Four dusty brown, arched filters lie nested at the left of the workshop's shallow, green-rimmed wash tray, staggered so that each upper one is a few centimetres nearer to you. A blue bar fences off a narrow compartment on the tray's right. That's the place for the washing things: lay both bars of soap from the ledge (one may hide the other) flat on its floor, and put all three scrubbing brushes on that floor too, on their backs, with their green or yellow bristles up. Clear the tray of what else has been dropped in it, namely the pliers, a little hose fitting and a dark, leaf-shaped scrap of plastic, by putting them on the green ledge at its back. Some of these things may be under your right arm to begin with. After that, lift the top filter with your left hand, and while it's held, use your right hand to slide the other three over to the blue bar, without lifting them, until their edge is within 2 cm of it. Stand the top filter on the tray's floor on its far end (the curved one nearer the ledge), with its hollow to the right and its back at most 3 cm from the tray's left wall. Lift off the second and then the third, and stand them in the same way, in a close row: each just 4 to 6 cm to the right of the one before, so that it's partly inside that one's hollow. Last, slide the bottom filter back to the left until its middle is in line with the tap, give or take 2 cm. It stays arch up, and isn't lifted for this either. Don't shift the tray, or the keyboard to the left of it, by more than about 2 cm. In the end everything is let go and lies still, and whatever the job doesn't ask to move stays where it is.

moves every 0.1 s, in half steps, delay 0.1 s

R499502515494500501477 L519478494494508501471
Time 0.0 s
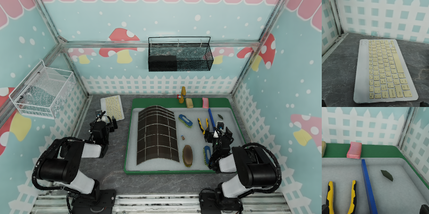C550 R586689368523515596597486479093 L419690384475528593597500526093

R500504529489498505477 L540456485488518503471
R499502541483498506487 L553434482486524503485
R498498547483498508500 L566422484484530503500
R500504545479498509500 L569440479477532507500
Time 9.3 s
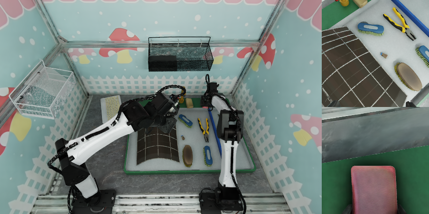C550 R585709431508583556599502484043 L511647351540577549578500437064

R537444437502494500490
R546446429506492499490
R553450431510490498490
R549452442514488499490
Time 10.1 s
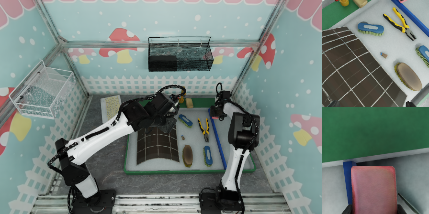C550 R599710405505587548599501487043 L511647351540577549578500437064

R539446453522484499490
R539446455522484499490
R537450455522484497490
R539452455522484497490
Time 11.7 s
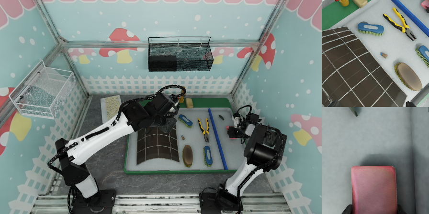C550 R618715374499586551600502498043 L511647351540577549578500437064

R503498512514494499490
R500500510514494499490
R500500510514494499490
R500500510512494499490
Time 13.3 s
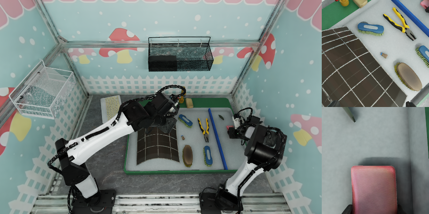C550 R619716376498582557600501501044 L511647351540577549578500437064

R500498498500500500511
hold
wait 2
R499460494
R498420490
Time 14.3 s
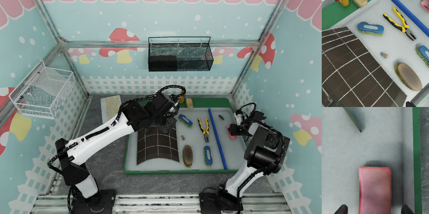C550 R619705377497583555600501504056 L511647351540577549578500437064

R476472548494470501500
R472492541491470504500
R472494533489470506500
R480480547495470503500
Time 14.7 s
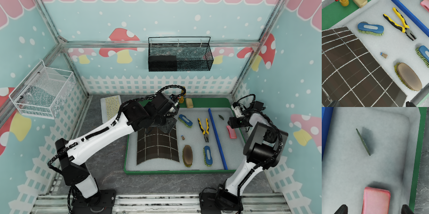C550 R617701386490586550598500520056 L511647351540577549578500437064

R482478539499476504500
R480482529499480504500
R483484524499482504500
R484484530499484504500
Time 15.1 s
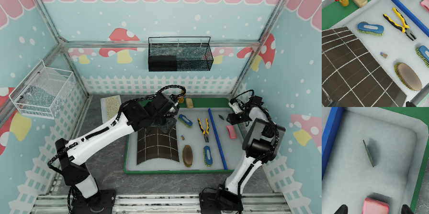C550 R616699391485587547595500530056 L511647351540577549578500437064

R484484530501484504500
R486484528501486504500
R485484526501486504500
R487484525501486506500
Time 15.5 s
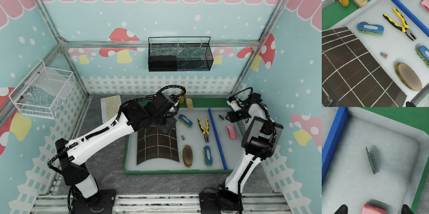C550 R616698394483588545593499535056 L511647351540577549578500437064

R487484523501488506500
R487488517501490506500
R488490513501494506500
R488490511503496505500
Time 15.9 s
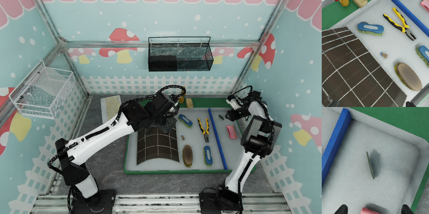C550 R615698396481588543592500540056 L511647351540577549578500437064

R490488512503496505500
R491488514505496505500
R491488514505496505500
R492490512505498503500
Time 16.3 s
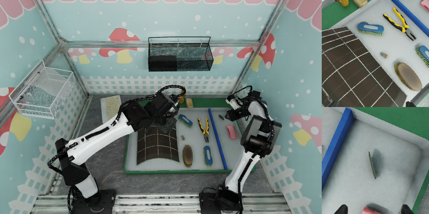C550 R615698396480588543591501540056 L511647351540577549578500437064

R493492508
R497496505
R501498504
hold
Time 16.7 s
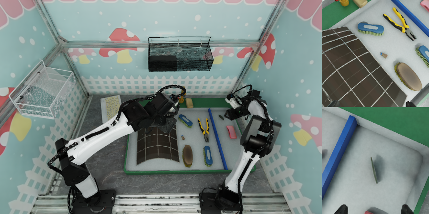C550 R614696397479587545591501542056 L511647351540577549578500437064

hold
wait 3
R498522509498488500493
R494544518498476500493
R489564525498466500489
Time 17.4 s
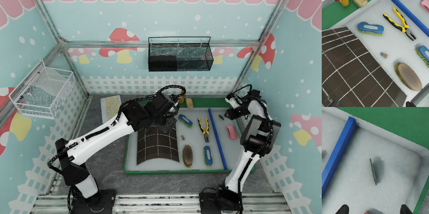C550 R614698399477587544590501544050 L511647351540577549578500437064

R484566520498464500493
R483546514500468500500
R484530512504476499500
R486520511504484499500
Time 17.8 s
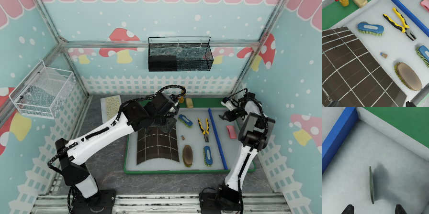C550 R613709402471588538582503556043 L511647351540577549578500437064

R488520511504490499500
R488522513504492499500
R490522512504494499500
R492520512504496499500
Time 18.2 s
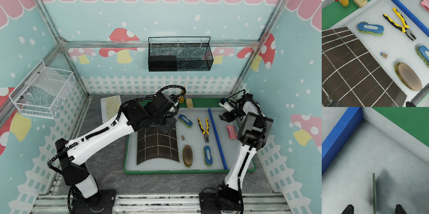C550 R611712403469588537581503559043 L511647351540577549578500437064

R494520510
R493522508
R493522506
R493518504
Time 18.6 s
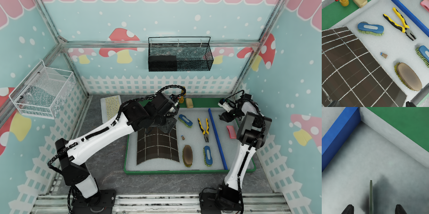C550 R611714405470587538580502560043 L511647351540577549578500437064

R492516500
R493512497
R495510497
R495510497
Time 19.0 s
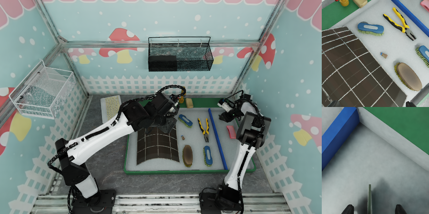C550 R611714405470587539580501560043 L511647351540577549578500437064

R495510495
R495510495
R495510495
R495506497
hold
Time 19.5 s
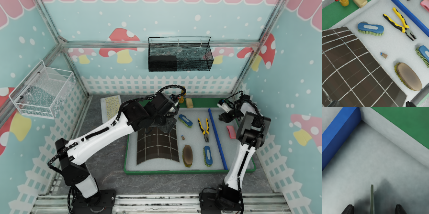C550 R610716405469587538580502560043 L511647351540577549578500437064

hold
hold
hold
R500500500500498500494
R500500500500498500494
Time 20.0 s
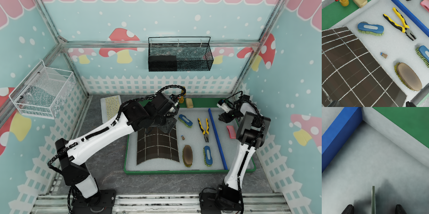C550 R610716405469587538580502560041 L511647351540577549578500437064

R502500500500498500488
R502498500500498500488
R502498500500500498488
R502496502500500498488
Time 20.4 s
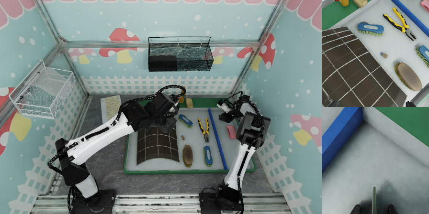C550 R610716405469587538579502561025 L511647351540577549578500437064

R502496500500500498488
R502496500500500498489
R502498502500500498490
R502496502500500498494
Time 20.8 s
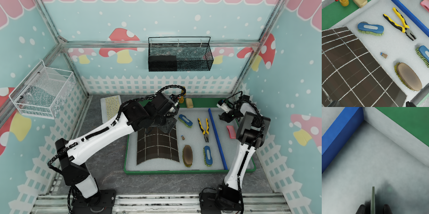C550 R610716405469587538579502561019 L511647351540577549578500437064

R502496502500500498494
R501454504500502500494
R497412505502502500504
R476406520502506500500
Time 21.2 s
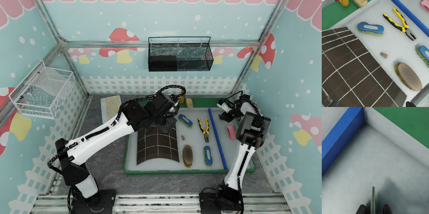C550 R610713405468587538579502561019 L511647351540577549578500437064

R451416531504512501500
R443432531502514502500
R437440538504518501500
R443440549510524500500
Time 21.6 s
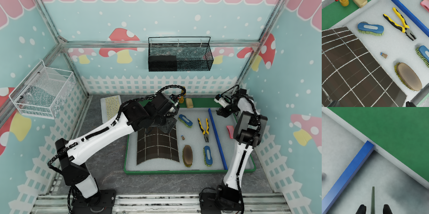C550 R602708409468587537580504560019 L511647351540577549578500437064

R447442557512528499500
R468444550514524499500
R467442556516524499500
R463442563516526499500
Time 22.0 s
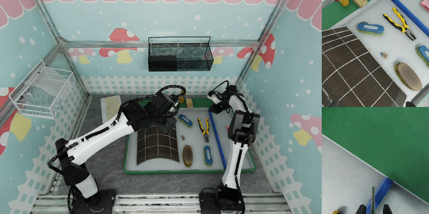C550 R590705415469587539584505554015 L511647351540577549578500437064

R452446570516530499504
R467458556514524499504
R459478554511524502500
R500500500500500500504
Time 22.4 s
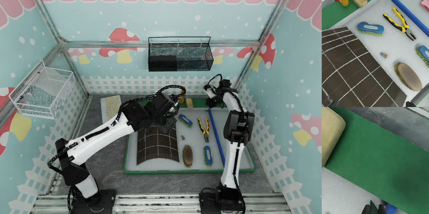C550 R581699423473585546588503548008 L511647351540577549578500437064

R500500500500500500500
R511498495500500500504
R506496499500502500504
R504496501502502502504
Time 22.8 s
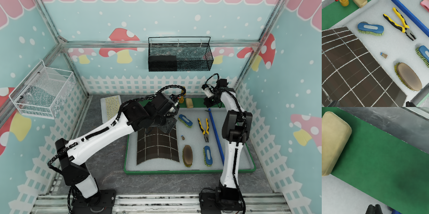C550 R580699423473585545588503548001 L511647351540577549578500437064

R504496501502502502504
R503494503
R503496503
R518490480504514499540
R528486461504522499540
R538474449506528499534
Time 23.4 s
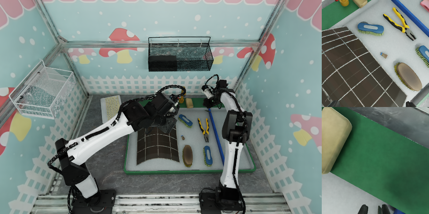C550 R580703420473586543588505547027 L511647351540577549578500437064

R537444482516524497511
R538430498521524495506
R533438501519522494500
R530458487513522495500
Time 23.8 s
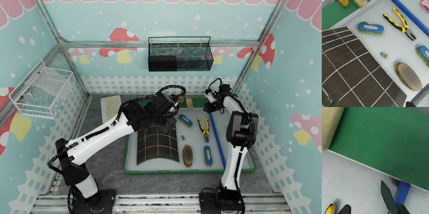C550 R584701413476586545592505538049 L511647351540577549578500437064

R528464488511520495500
R527464492511518495500
R528460496511516495500
R526458496511516495500
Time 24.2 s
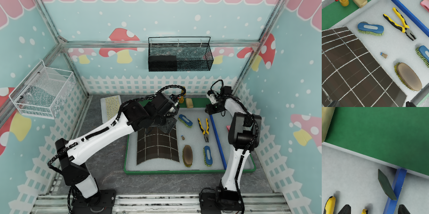C550 R586701409480586547595505532049 L511647351540577549578500437064

R525458494511516494500
R523460493511516494500
R520462498511512494500
R519464502511510495500
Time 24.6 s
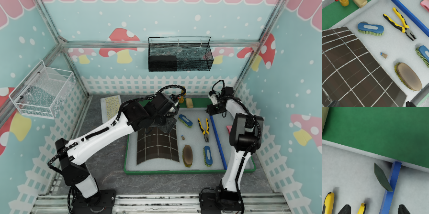C550 R587700407483586548596504527049 L511647351540577549578500437064

R516466507509508496500
R516466507509506496500
R515466505509506496500
R513466505509506496500
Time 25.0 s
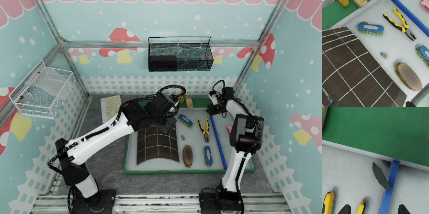C550 R587699407483586549596504526049 L511647351540577549578500437064

R511470506509506496500
R507478505505504497500
R504494501
R502506500
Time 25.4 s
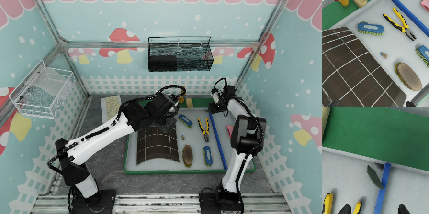C550 R589695408486584553597501524049 L511647351540577549578500437064

R500508500
R500506500
R500506500
R498506500
R500506500
R500506500
R500506500
R500506500
R498506500
R496510501496488491494
R495516503494478481494
R493522506492468471491
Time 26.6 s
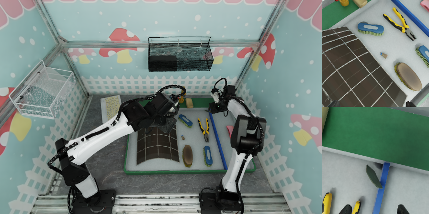C550 R590695408487584552597500525046 L511647351540577549578500437064

R491526506491462467494
R488528503488458464500
R484526501488456464500
R486526501488456462500
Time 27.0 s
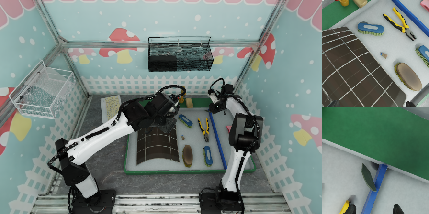C550 R590697409492587548591487539039 L511647351540577549578500437064

R488526501488458462500
R490528502488458462500
R490528500488458462500
R490526500488456462500
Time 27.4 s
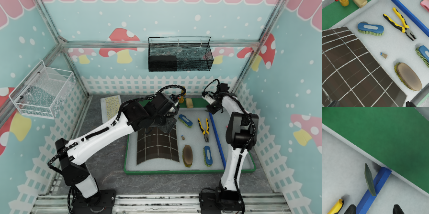C550 R588700411499591542577474558039 L511647351540577549578500437064

R490526500488456462500
R493532506489462468500
R496538509490468473500
R497536507492478481500
